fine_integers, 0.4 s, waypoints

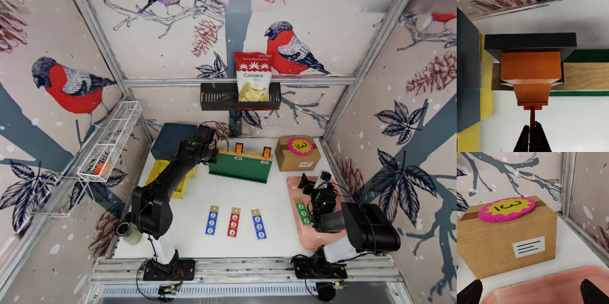R 362 -353 127, 97 -20 -15, -22 -97 -10, 96. L 437 147 209, 54 -12 -83, -23 -97 0, 5. Camera -116 61 899, 64 0 -77, -1 -100 -1
36156,-35257,12692,23034,-3523,19977,9560,43743,14703,20881,29266,-3351,8893,464

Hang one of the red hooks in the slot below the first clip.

36159,-35247,12706,23029,-3519,19980,9560,43416,14682,19763,28549,-3194,10801,0
